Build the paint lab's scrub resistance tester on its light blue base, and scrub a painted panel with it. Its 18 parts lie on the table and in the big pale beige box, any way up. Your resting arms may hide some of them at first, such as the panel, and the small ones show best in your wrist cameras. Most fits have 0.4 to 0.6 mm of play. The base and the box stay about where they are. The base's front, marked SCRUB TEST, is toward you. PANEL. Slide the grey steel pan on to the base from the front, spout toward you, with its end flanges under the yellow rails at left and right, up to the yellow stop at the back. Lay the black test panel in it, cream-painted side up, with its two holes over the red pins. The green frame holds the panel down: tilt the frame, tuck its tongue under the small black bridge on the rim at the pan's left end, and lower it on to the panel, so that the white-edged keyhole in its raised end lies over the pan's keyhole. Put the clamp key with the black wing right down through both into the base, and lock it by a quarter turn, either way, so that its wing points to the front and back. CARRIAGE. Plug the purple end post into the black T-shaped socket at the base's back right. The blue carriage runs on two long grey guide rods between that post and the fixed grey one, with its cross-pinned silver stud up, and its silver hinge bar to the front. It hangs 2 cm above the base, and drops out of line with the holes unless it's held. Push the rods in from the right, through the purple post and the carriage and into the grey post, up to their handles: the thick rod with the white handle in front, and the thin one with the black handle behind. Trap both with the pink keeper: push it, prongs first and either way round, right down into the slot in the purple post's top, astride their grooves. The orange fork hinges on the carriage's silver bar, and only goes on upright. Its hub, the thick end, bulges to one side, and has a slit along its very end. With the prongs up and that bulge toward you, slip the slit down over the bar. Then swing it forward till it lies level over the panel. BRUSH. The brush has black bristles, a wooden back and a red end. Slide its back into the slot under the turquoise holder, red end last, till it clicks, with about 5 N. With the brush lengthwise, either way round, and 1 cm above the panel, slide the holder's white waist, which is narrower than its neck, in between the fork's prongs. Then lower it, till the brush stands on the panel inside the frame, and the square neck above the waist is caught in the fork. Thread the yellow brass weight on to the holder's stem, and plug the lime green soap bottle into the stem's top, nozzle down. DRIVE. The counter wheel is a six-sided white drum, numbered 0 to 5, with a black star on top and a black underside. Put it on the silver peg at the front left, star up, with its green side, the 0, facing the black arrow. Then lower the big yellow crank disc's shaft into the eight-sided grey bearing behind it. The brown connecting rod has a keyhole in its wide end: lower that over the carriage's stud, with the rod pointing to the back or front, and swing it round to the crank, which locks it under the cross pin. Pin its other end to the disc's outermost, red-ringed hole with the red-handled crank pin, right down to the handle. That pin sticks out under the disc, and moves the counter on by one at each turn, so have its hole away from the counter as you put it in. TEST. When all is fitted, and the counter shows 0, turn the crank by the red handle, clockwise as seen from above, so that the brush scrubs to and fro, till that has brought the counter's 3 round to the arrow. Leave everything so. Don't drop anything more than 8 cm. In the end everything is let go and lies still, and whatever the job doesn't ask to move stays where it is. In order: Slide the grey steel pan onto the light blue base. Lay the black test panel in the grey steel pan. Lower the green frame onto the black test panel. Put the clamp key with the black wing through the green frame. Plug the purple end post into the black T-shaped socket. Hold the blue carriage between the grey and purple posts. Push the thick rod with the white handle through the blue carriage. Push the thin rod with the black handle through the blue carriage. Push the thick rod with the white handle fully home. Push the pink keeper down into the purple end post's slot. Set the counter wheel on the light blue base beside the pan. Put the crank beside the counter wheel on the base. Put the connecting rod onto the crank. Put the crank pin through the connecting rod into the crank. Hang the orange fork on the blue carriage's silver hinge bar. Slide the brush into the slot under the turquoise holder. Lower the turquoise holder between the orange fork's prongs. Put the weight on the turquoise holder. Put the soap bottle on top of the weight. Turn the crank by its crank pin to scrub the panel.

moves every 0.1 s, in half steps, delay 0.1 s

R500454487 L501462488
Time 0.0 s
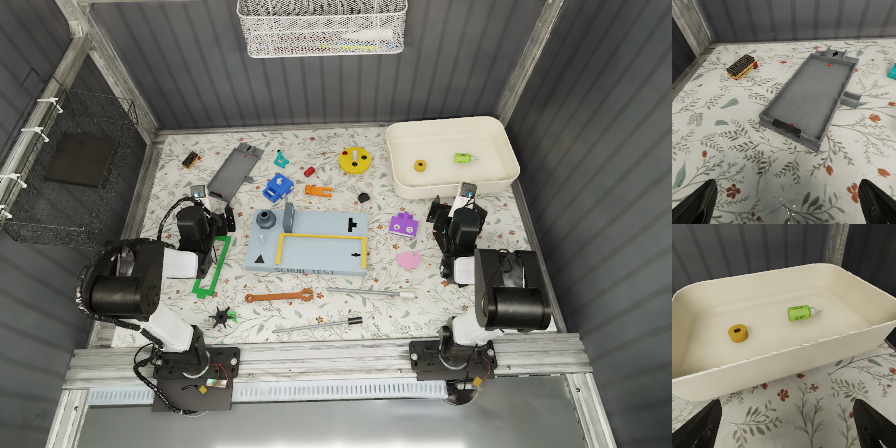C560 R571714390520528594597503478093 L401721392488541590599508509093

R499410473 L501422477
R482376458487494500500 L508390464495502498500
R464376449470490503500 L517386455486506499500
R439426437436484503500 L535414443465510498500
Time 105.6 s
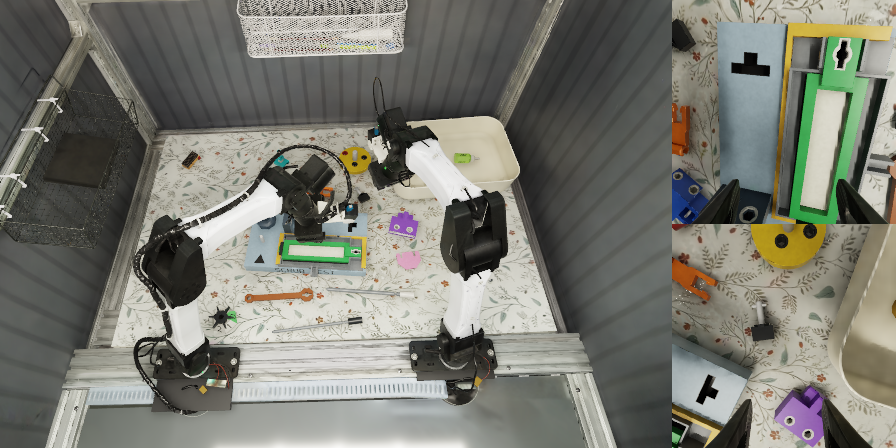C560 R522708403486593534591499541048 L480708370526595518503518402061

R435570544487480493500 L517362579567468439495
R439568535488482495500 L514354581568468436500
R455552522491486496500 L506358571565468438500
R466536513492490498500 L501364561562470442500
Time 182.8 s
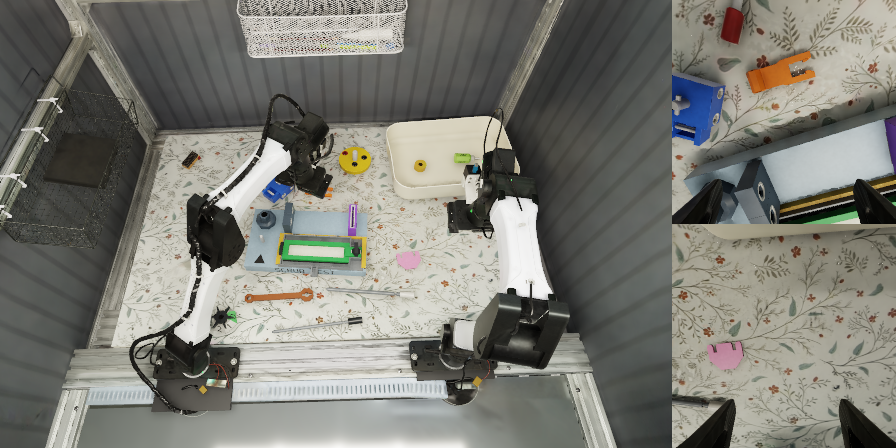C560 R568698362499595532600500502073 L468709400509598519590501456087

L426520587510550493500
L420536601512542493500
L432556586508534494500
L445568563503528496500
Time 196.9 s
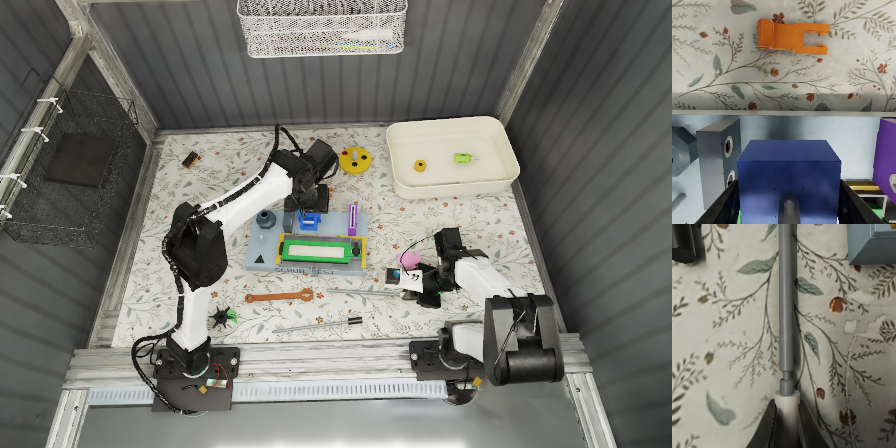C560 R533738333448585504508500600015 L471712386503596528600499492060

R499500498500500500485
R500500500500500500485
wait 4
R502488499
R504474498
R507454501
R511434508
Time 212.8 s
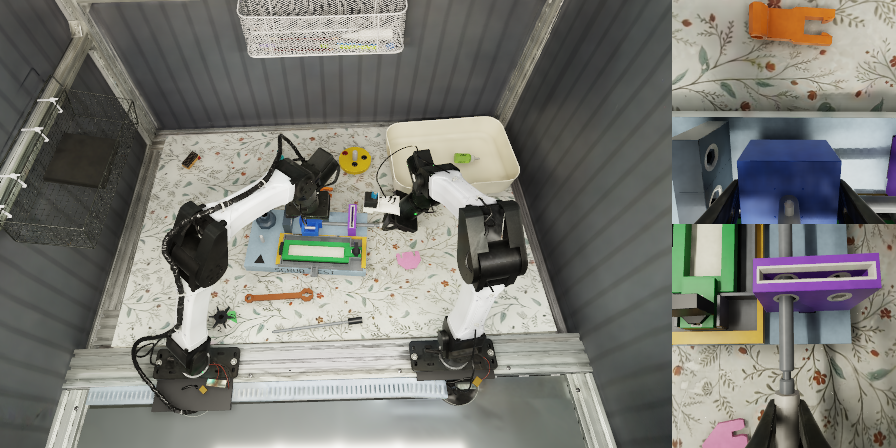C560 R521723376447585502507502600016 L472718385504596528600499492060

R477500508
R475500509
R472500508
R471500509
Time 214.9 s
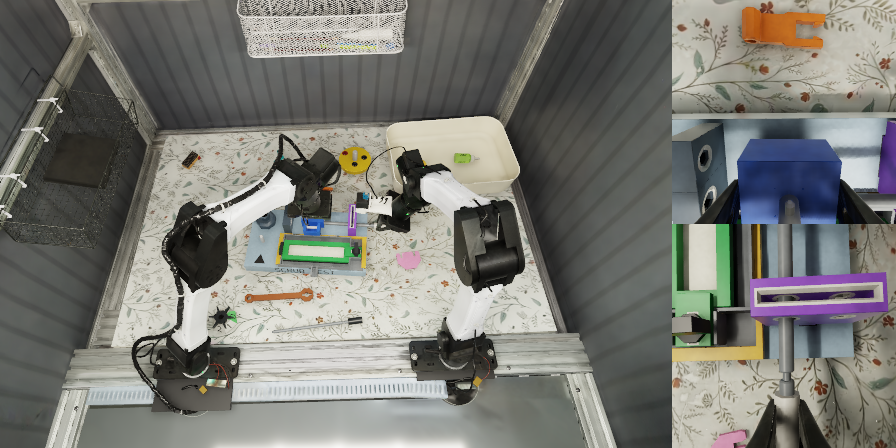C560 R518724376451587503509502600016 L473717385505595529600497491060

R502496504 L490504494
R500496504 L493504495
R500496504 L493504495
R500496504 L493504495
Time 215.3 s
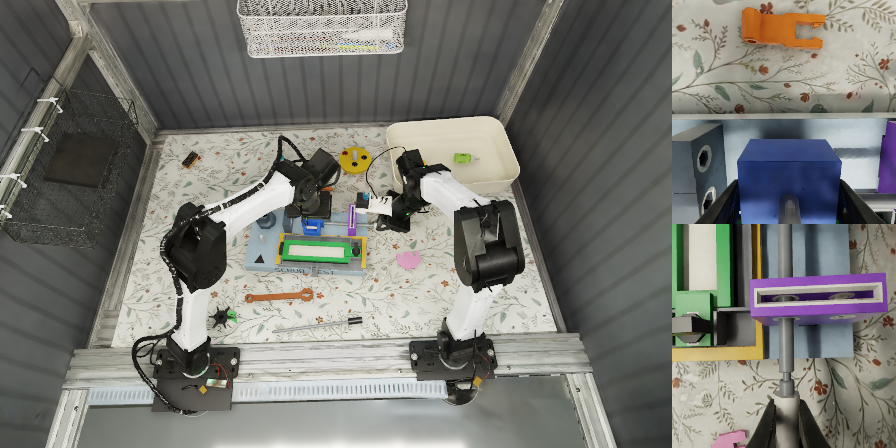C560 R518724376451587503509501600016 L473717385506595530599497491060

R501496506 L493502495
R500496504 L493502495
R498496505 L495502496
R497496504 L495502496
R497496504 L495502496
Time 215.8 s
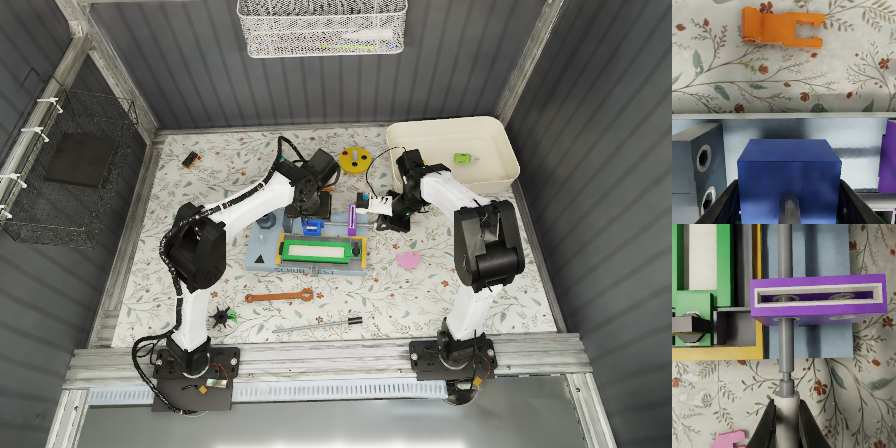C560 R518724376451587503508501600016 L473717385506595530599496491060

R497496504 L495502496
R497496504 L495502496
R497498504 L496502497
L496502497
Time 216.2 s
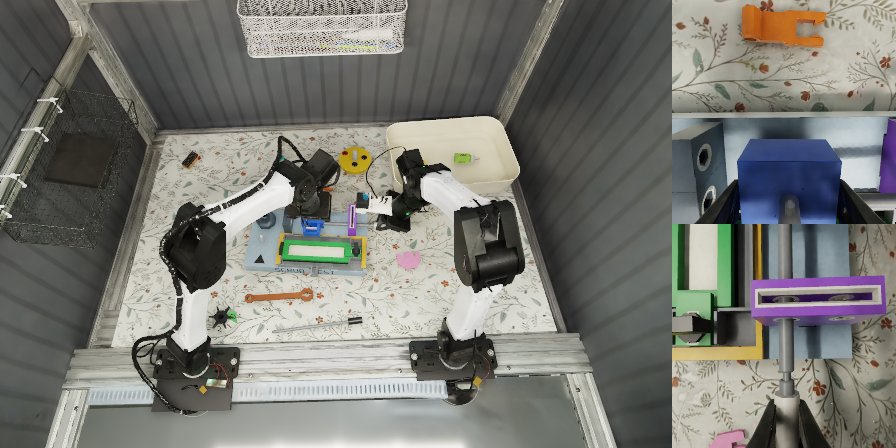C560 R518723376451587503507500600016 L473717385506595530599497491060

L496502497
L496502497
L496502497
hold
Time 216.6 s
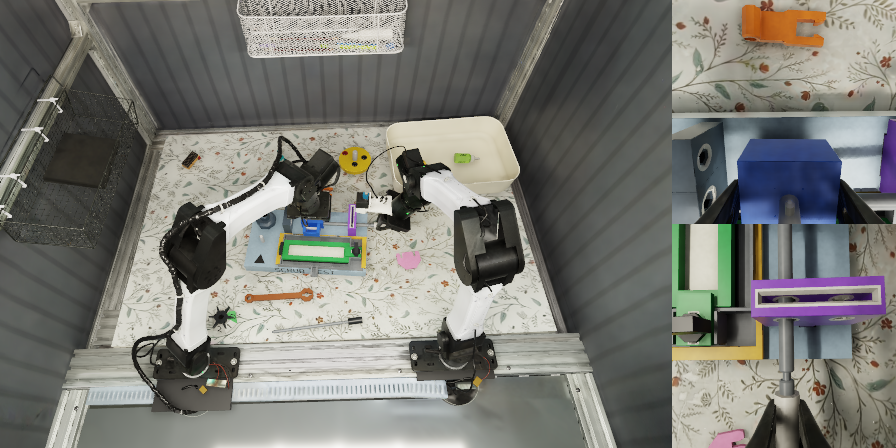C560 R517723376450587503507501600016 L473717385506595530599497490060

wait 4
R494498501
R487498500
R485498501
R484500504
R481500503501502502500
R481500503
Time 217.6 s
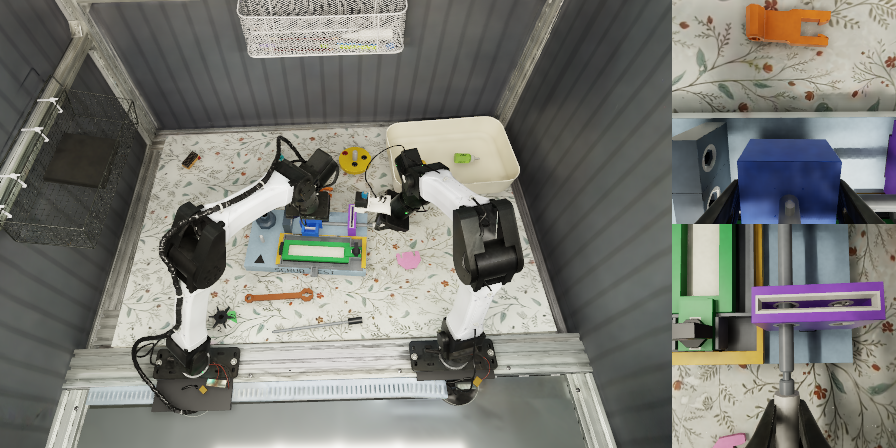C560 R516723376450586502508502600016 L472718385505595529600497491060

R478498505
R473498505502500504500 L504500500
R472498506 L504500500
R469498505 L507500501
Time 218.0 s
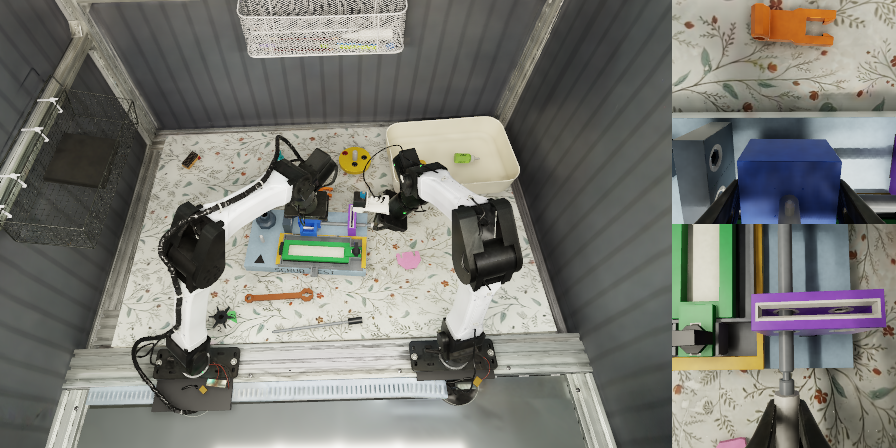C560 R515723376449586502508502600016 L471718385504596529600498491060

R467498506505500504500 L511500499
R467498506505500504500 L512500501
R463498506505500504500 L514500501
R458498506506500506500 L514500501
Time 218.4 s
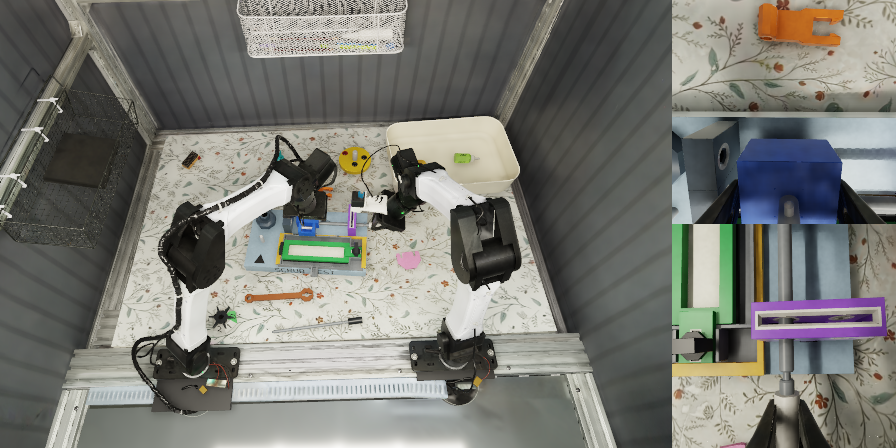C560 R514723377449586502508503600015 L470718385502596529600500491060

R458496506506500506500 L516500500501502493500
R456496507504500507500 L521500500500502491500
R454496507504498507500 L523500501500502491500
R452496508505498509500 L525500500500502491500
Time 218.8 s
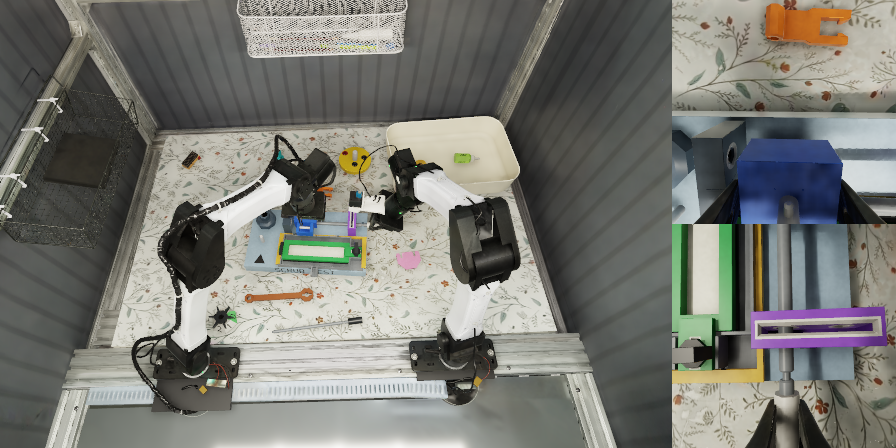C560 R513723377449586502508503600015 L468717385500596529600502492060

R450496508505498509500 L530498500501502488500
R447496508505498509500 L532498501501502488500
R447496508505498509500 L534498500501504488500
R445494507506498511500 L537498501501504486500
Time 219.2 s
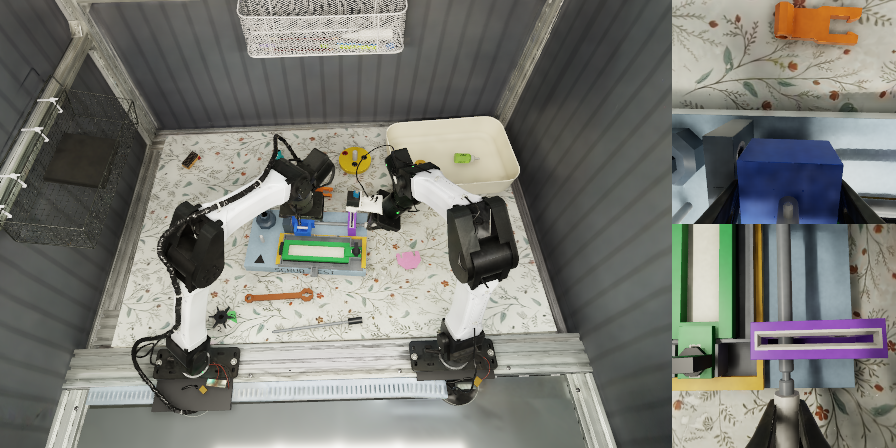C560 R511724377449586501508503600015 L467718385498596529600504492060

R500500500500500500500 L538498500501504486500
L538498500501504486500
L538498500501504486500
L534500500500504487500
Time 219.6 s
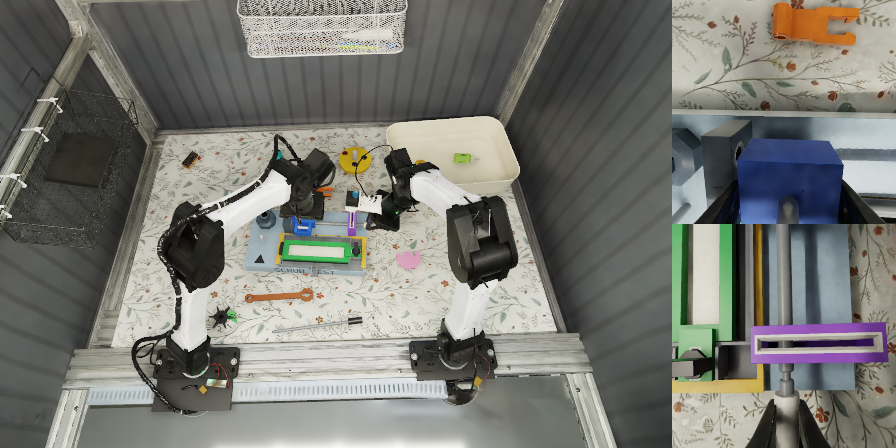C560 R511724377448586501508503600015 L468717385499596530600503492060

L523500501499502489500
L514500501498500492500
L513500502499500494500
L510500502499500494500
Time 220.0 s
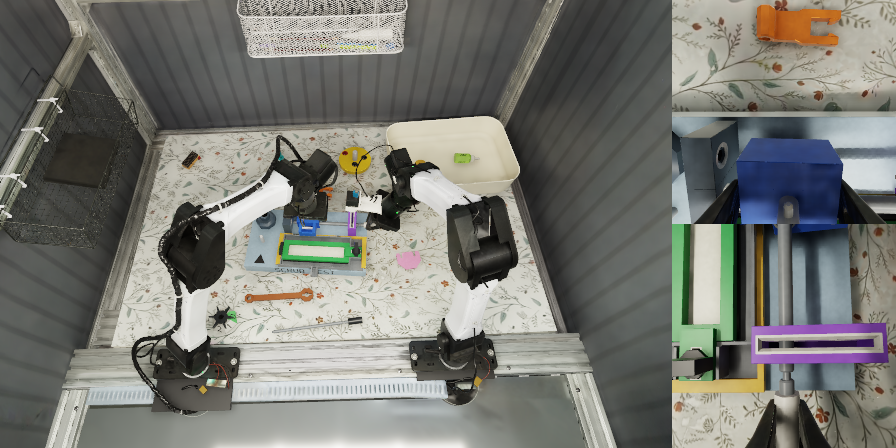C560 R511723377448585501508503600016 L471717385503595530600500491060

L508500502
L505500502
hold
hold
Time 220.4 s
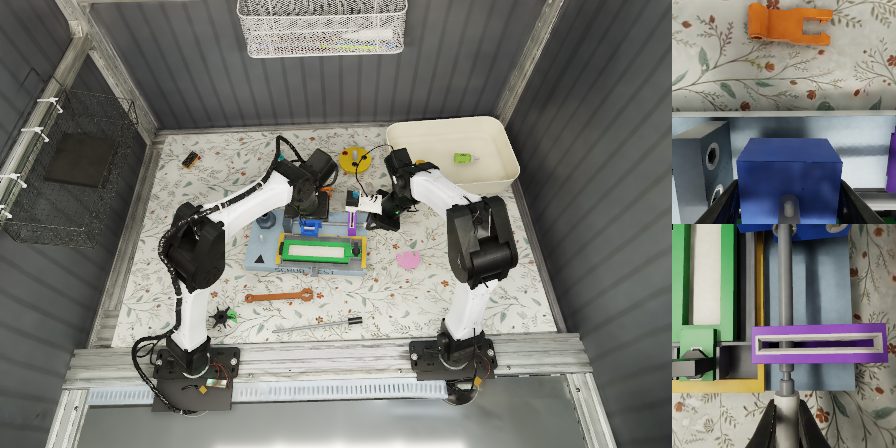C560 R511723377448585501508504600016 L472717385505596529600498490060

hold
R501500502
R503500501 L500500500
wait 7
R496500502
R490498503501500502500
R488500502
R483500502500500504500
R477498503
R474498502
R471498504501500506500
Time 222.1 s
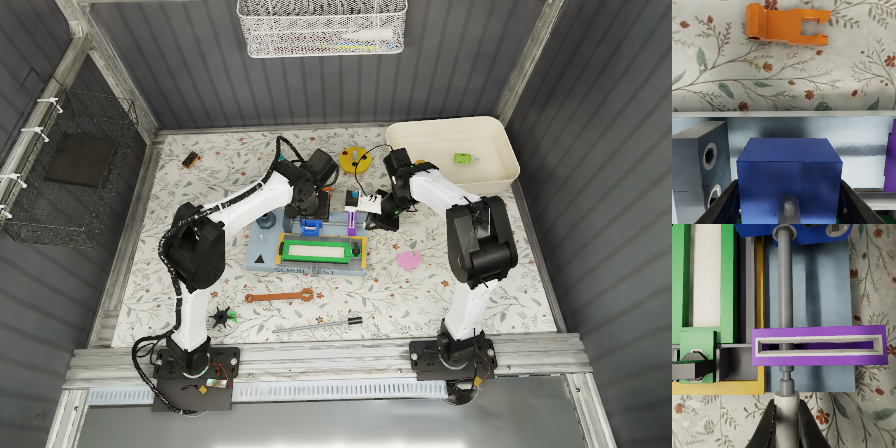C560 R510723377448585501508504600016 L472717384506595529600497491060

R470498503500500509500 L496500500
R472498503500500509500 L494500501
R470498503500500509500 L494502501
R468498504500500509500 L494500501
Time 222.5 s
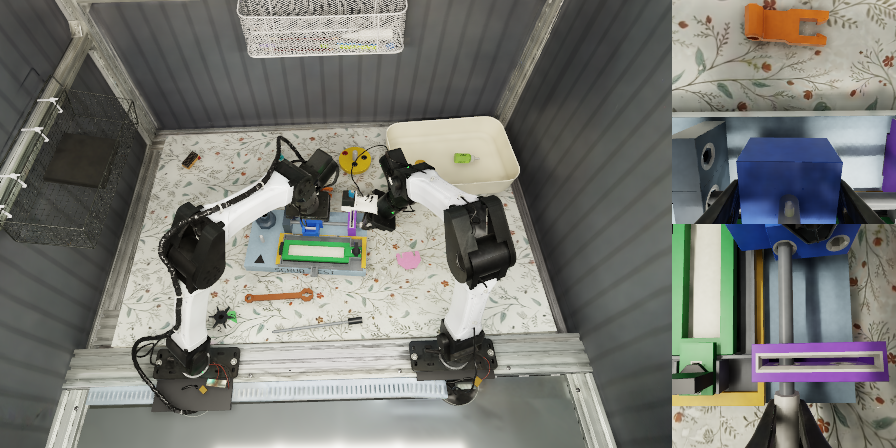C560 R508723377448585501508503600016 L472717384506595529600497491060

R465498503501500511500 L494500501
R461498503501498511500 L496500500
R456498503502498512500 L496502500
R454498504502498512500 L496502500
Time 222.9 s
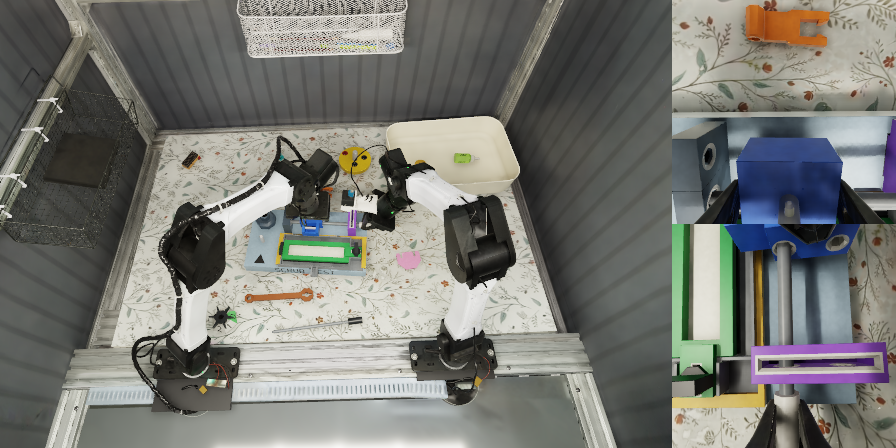C560 R508723377447585501509504599016 L472717385505595530600497491060

R454498504502498512500
R456498503502496512500
R457496505502496512500
R457496505502496512500
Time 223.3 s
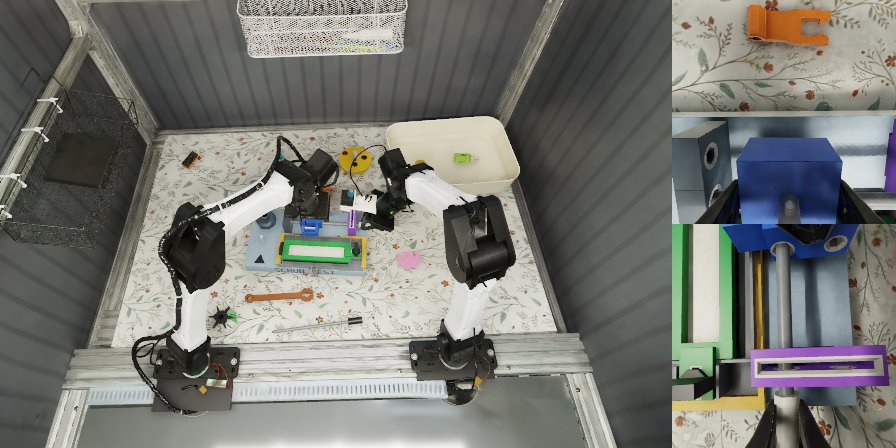C560 R507723377447585502510504599016 L472717385505595529600498490060

R457496505502496512500
R457496505502496512500
R459496504502496512500
R457496505502496512500
R463500504504496512500
R470502503505494509500
R474504502504494507500
R474504502504494507500
R474504502504494507500
R474504502504494507500
R474504502504494507500
R474504502504494507500
R474504502504494507500
R474504502504494507500
R474504502504494507500
R474504502504494507500
R474504502504494507500
R474504502504494507500
R469502501505492509500
R464498501506488511500
R459496499507486512500
R453494500508484516500
R450492500508484516500
R450492500508484516500
R450492500508484516500
R450492500508484516500
R450492500508484516500
R451492501508484516500
R450492500508484516500
R450492500508484516500
R450492500508484516500
R450492500508484516500
R452492499508484516500
R462494500507488512490
R468494499506490511490
R475496500504492507490
R479498500503494505490
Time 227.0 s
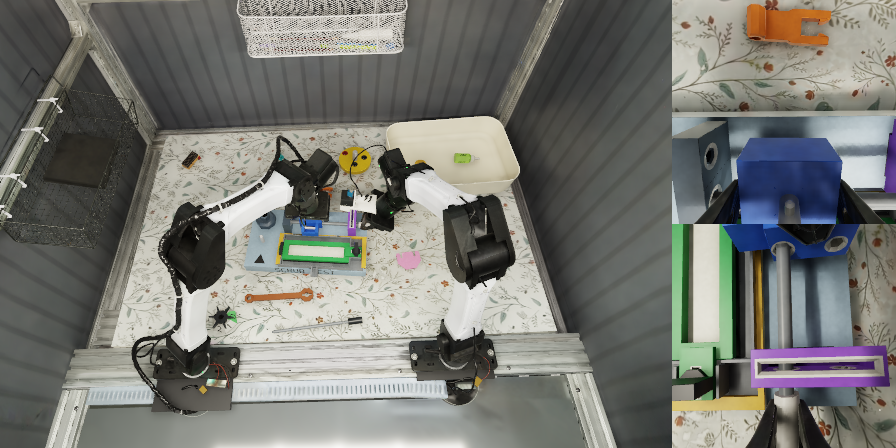C560 R507723377448585501509504599015 L472717385505595529600497490060

R486498499502496504490
R490500498501498502490
R497500499500500500490
R496500500500500500515
R496500500500500500515
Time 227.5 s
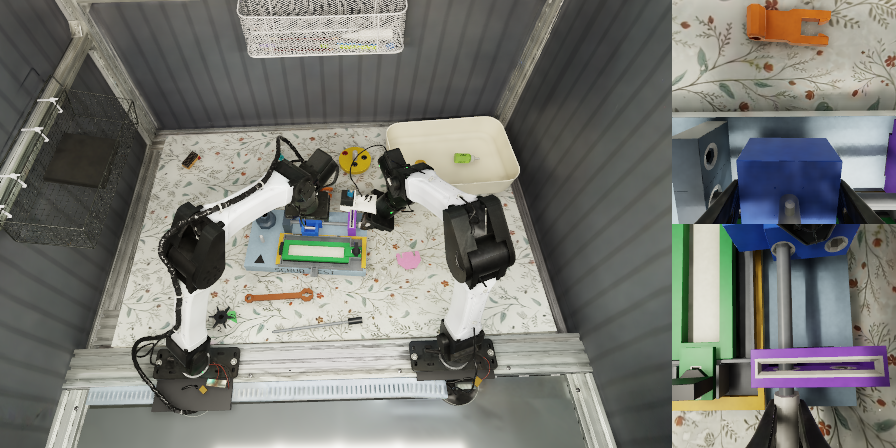C560 R507723377447585501509504599017 L472717385505595529600497490060

R497500499500500500512
R505508497
R512512496501500493500
R512512498501500493500
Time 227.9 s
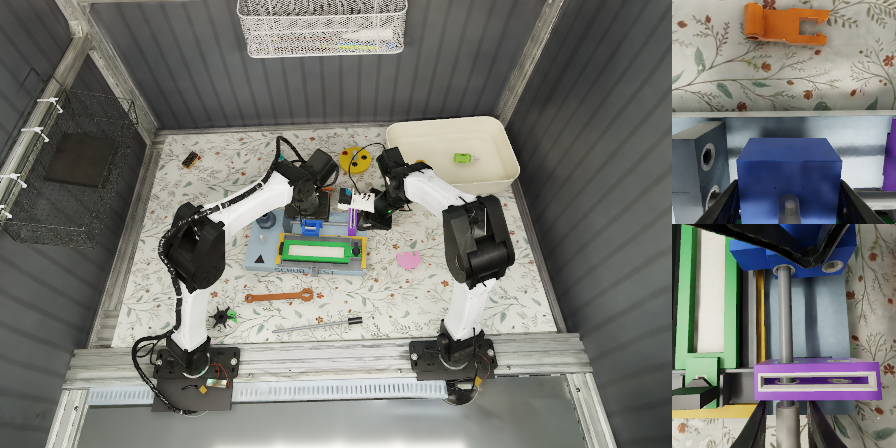C560 R505722377445583501509504600029 L472717384506595529599497490060

R512512498501500493500
R512512496501500493500
R510510497
R509510495
R505506497
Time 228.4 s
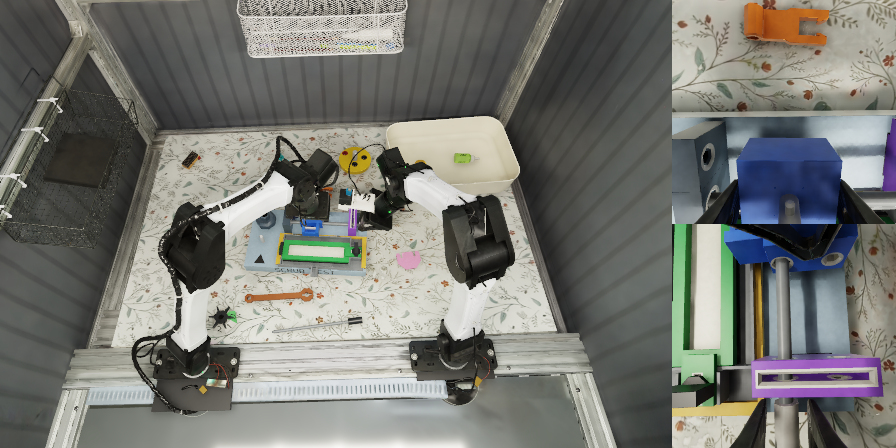C560 R506723377447585502510504599029 L472717384506595529599497490060

R503504496
hold
hold
hold
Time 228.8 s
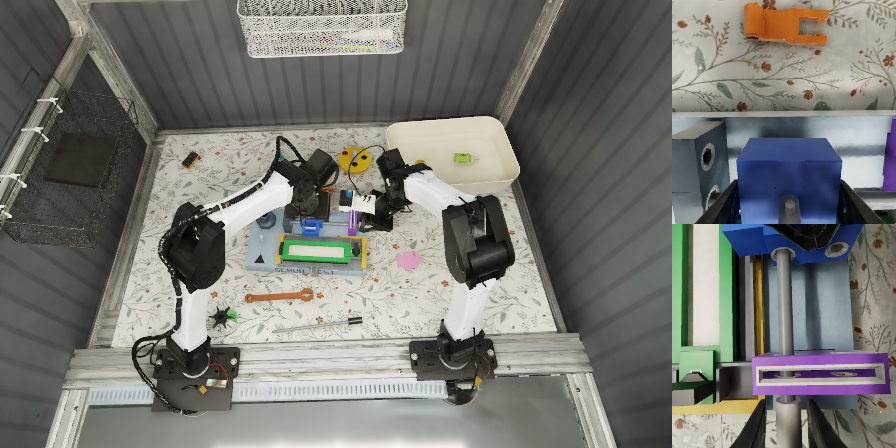C560 R507724377448585502509504599029 L472717384506595529599497490060

hold
R509498500 L500498500496500500500
R517496498 L501498502493500499500
R551490493 L503498501493500499500
R579484487 L504498500494500501500
R586472461500496500500 L504498500
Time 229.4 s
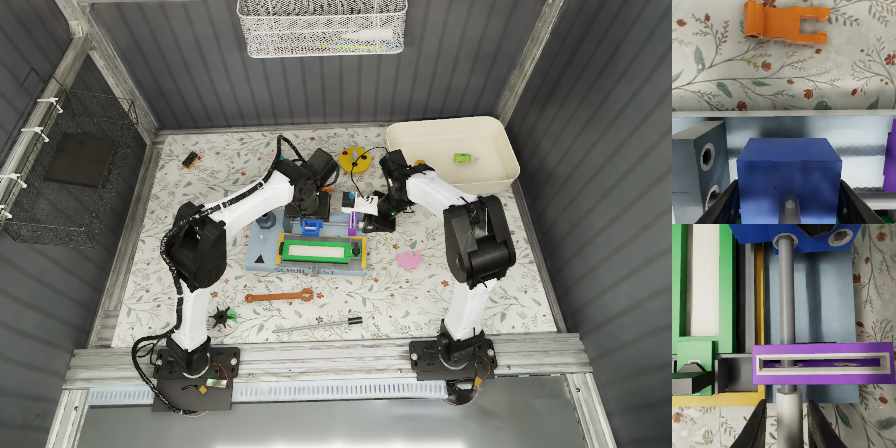C560 R510724377448586502509503600029 L472718384506596528599497490060

R572466430501488497500 L503498501
R538470401499484498509 L502496499
R515476388498484496509 L502496499
R501488386496488497511 L502496499
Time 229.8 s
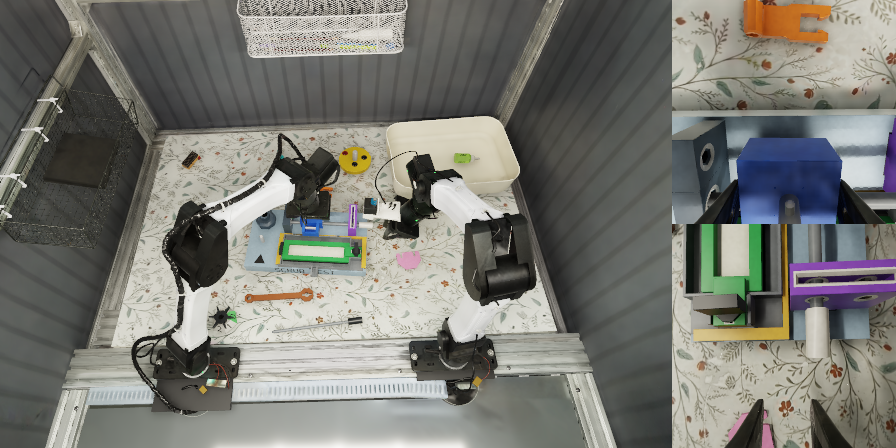C560 R522720368450586503507501600035 L472718385505596527600497491060

R488494388496492497506 L502496499
R479500393496498497508 L502496499
R473502399498504496506 L503498501
R460506404499510498500
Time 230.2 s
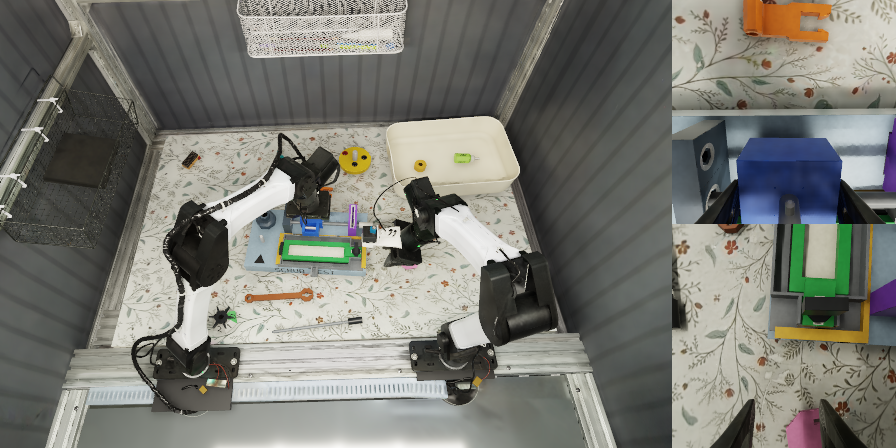C560 R520719349451587500500500600047 L472718385505596526600497491060

R448508407502514499500
R438512404501506502500
R430514399502498504500
R440514414499496503500
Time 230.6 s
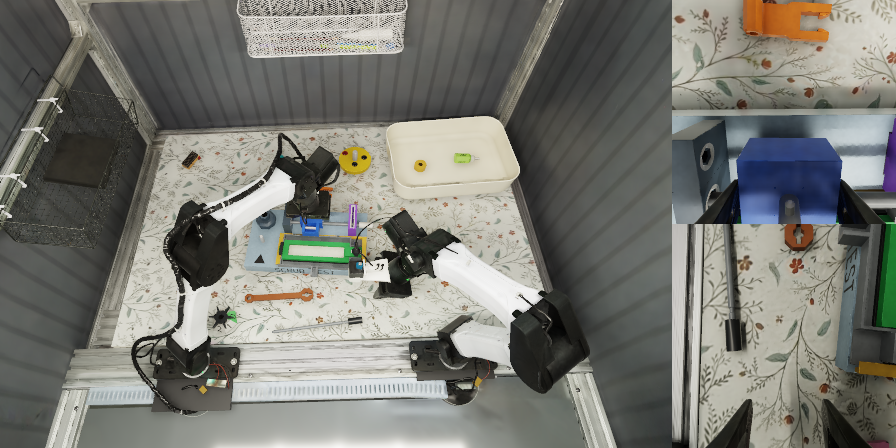C560 R511721329451587498493499600049 L472718385505596526600497491060

R451512433499498503500
R468506465499504503500
R477502483501506502500
R485498497501508502500
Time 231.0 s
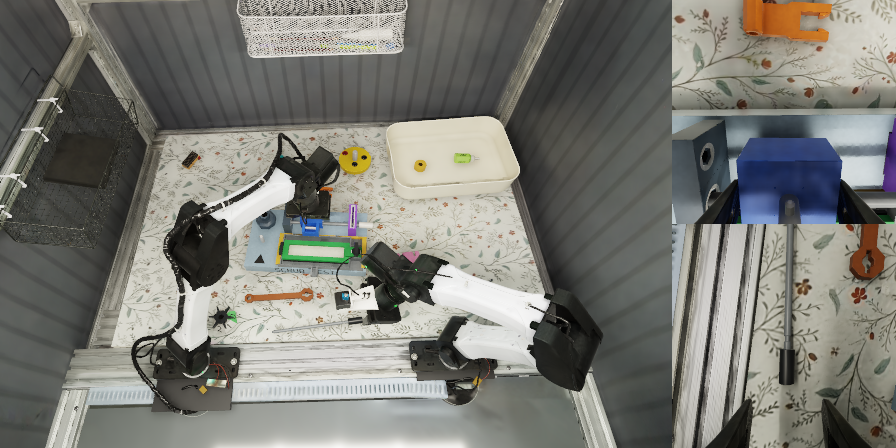C560 R505724316452588493485500599049 L472718385505596526600497491060

R488496504501508502500
R492496506501508502500
R492496506501506502500
R492496506
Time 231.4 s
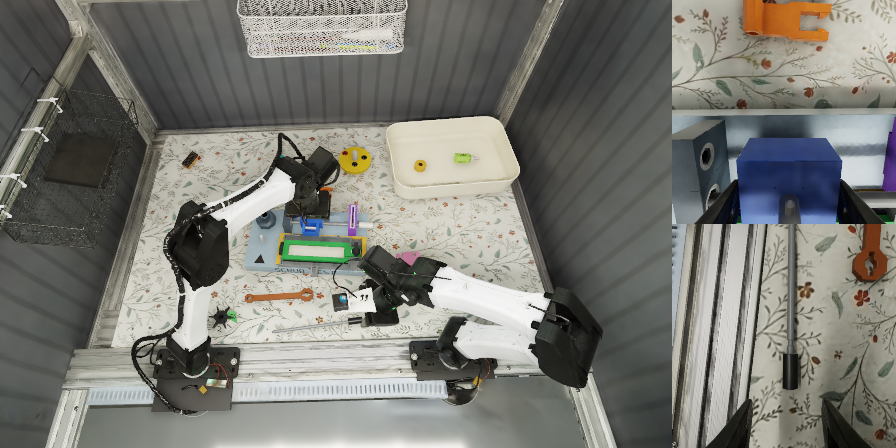C560 R504724316453588494486499599049 L473718385505596526600497491060

R492496506
R494496506
R495496503
R496498502
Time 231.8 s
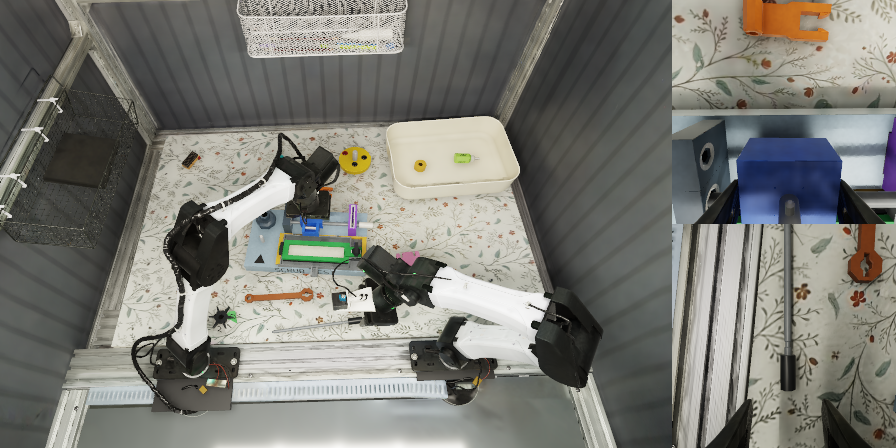C560 R503724316452588495488499599049 L473718385505596526600497491060

R496498502
hold
hold
hold
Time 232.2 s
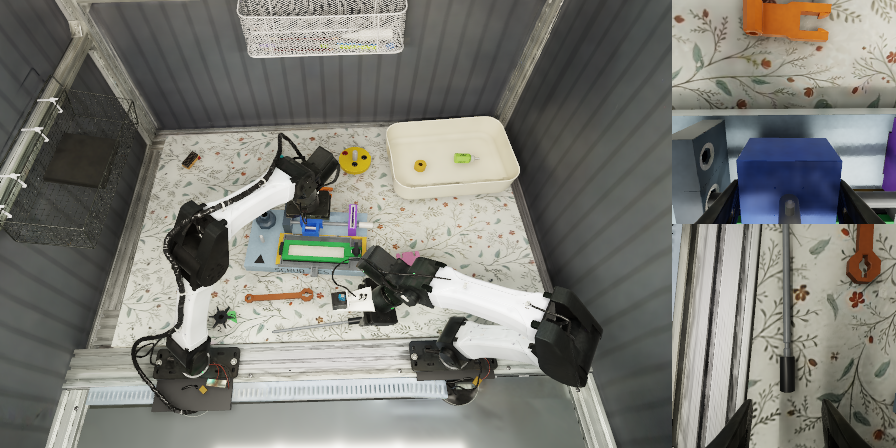C560 R503724316452588495488499599049 L473718385505596526600497491060

hold
R496514500
R491532500499498503500
R488546499
R494552497
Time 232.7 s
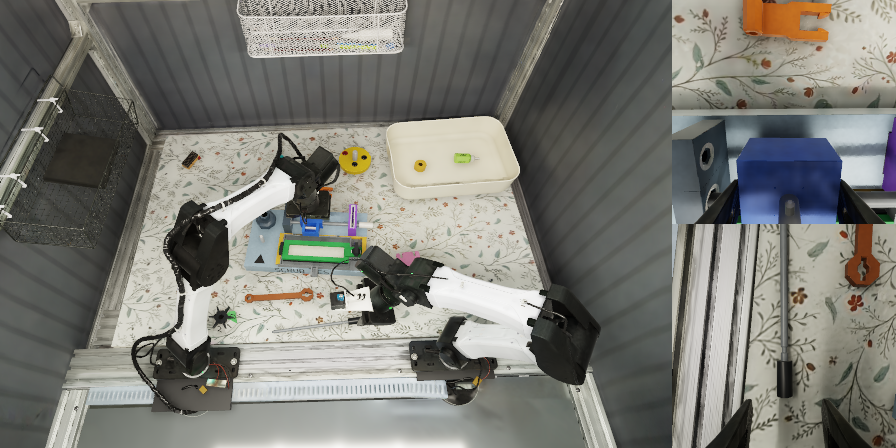C560 R502726317452587495488499599049 L473718384505597526600497491060

R492542498498498505500
R490530498499498507500
R489524497499498507500
R488520495
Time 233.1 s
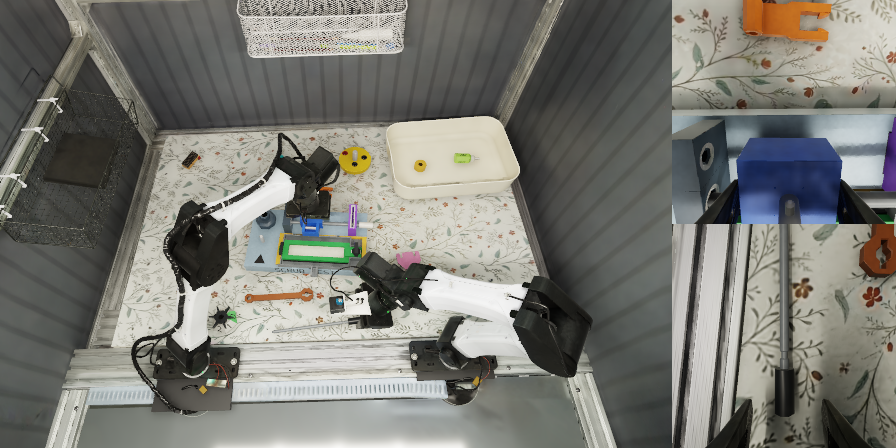C560 R501732317451587495488499599049 L473718384505597526600497491060

R489520492
R491522491
R497518490
R500516491
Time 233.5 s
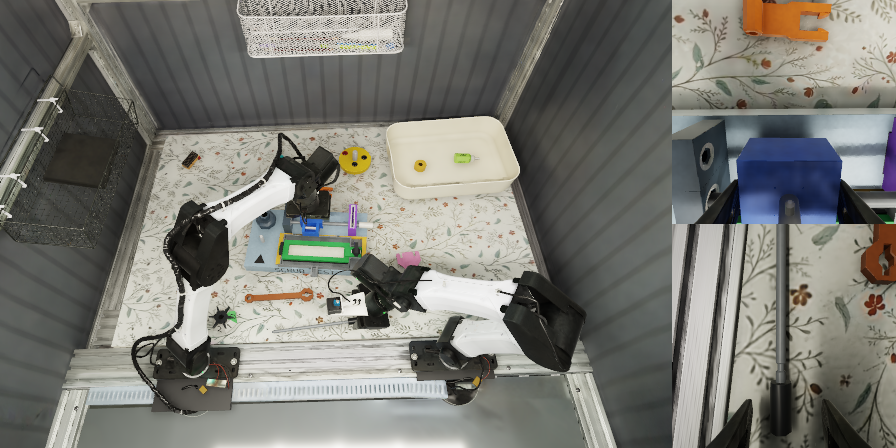C560 R499735317450586495487498599049 L473718385505597526600497491060

R502516490
R503514489
R506514490
R506510490
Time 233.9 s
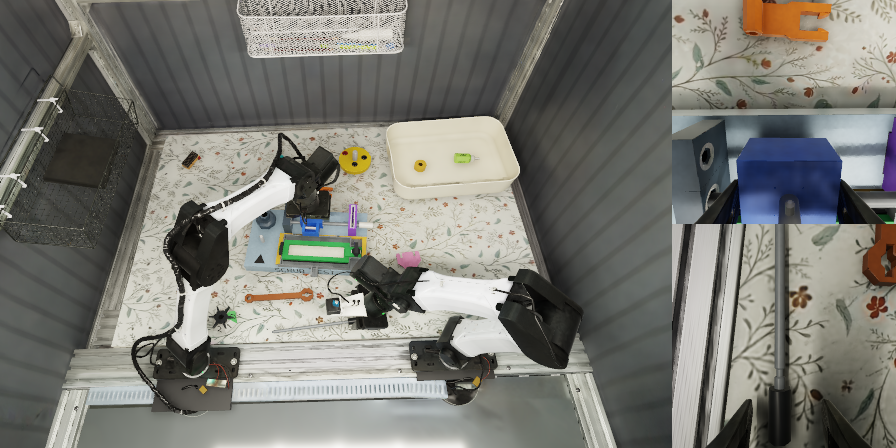C560 R499735317449586496487498599049 L473718385505597526600497491060

R508510489
R508510489
R508510489
R506508490
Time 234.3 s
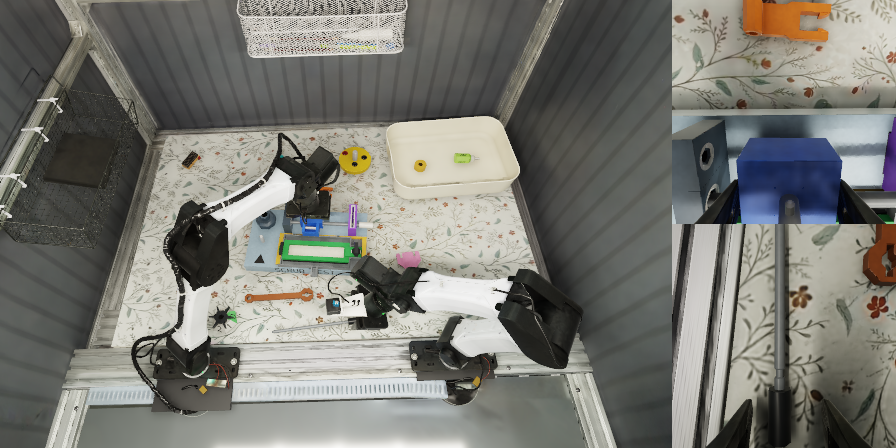C560 R499736317449586496487498599049 L473718385505596526600497491060

R503504494
R502502495
hold
hold
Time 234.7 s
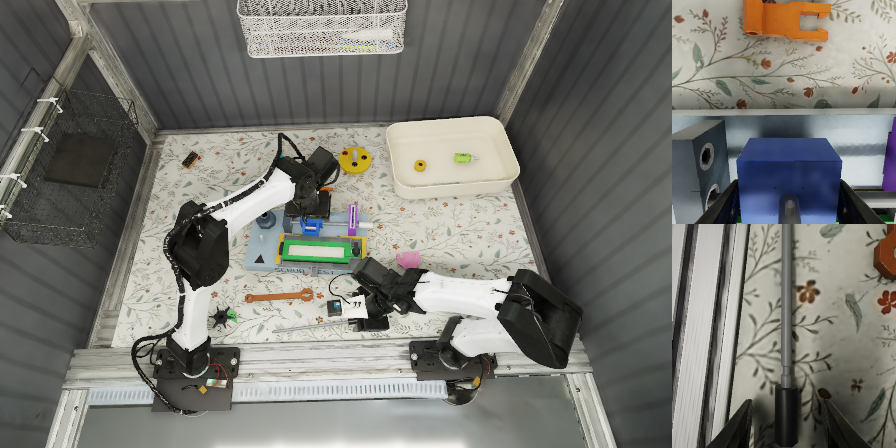C560 R500737316450586494487499599049 L473718385505596526600497491060

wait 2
R500504500
R500506500
R500508500
R498510501
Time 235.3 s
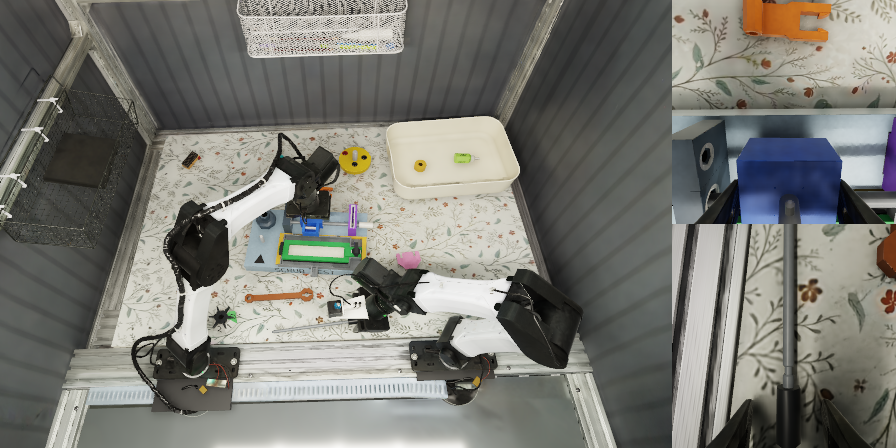C560 R500737316450586494487499599049 L473718385505596526600497491060

R499510503
R499510503
R498508501
R501510502
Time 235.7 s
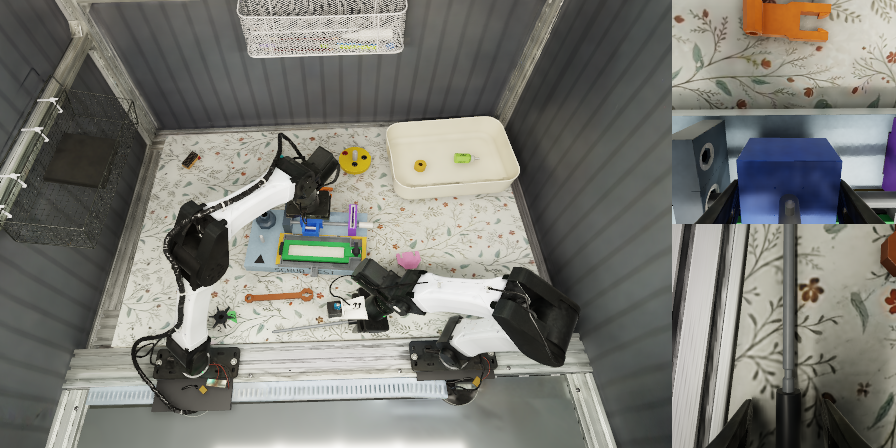C560 R499738316449586494487499599049 L473718385505596526600497491060

R500500500500500500500
R500500500
hold
hold
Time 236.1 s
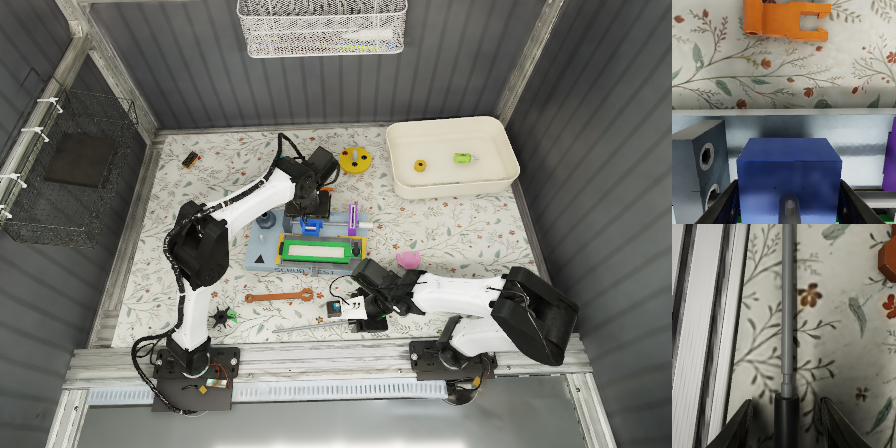C560 R498738316448585494487499599049 L473718385505596526600497491060

R502500499500500500493
R502500499500500500493
R502500499500500500460
R502500499500500500460
R502500499500500500477
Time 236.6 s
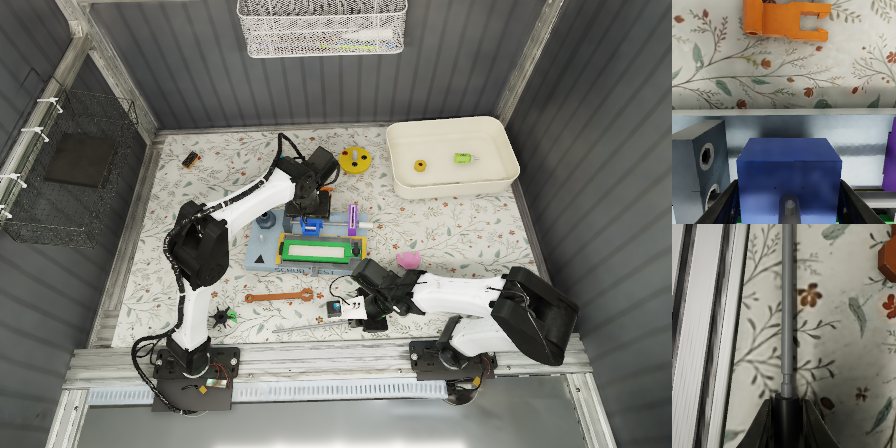C560 R498738316448585494487499599019 L473718385505596526600497491060

R502500499500500500485
R500500500500500500485
R502500499500500500485
hold
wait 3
